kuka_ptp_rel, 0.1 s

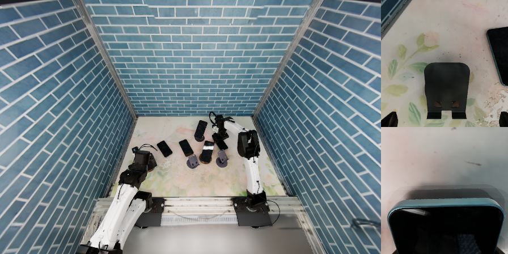R joints 15 138 113 -64 0 -9, 455 -189 13, 3 1 -100, 39 -92 0, 71. L joints -9 38 34 -49 -21 -29, 208 335 150, 62 28 -74, 45 -89 3, 93. Camera -115 51 871, 64 -1 -77, -1 -100 0

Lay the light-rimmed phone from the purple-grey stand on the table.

R: PTP_REL {A1 -0.01, A2 -0.09, A3 -0.17, A4 0.26, A5 0.02, A6 0.11}
R: GRIP(61.3)
L: GRIP(93.2)
